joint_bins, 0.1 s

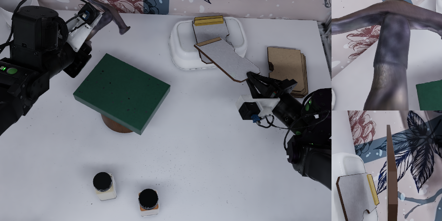R joints -4 88 34 47 -40 -74, 407 -221 195, 79 61 -9, 29 -23 93, 5. L joints -15 89 76 -19 -1 30, 454 176 258, 81 -22 -54, -49 -76 -43, 31. Camera -12 4 833, 45 -3 -89, 1 -100 4

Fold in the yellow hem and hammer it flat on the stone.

128 129 128 130 128 159 0 126 134 139 114 127 118 2
